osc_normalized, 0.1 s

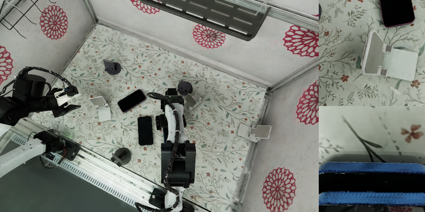R 323 -154 26, -17 -10 -98, 51 -86 -1, 92. L 216 258 186, 50 -26 -82, -64 -76 -15, 47. Camera 161 -170 853, 27 13 -95, 43 -90 0

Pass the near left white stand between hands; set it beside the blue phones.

[0.003, 0.002, 0.072, 0.000, 0.000, 0.000, -0.99, 0.000, 0.000, 0.000, 0.000, 0.000, 0.000, 0.01]
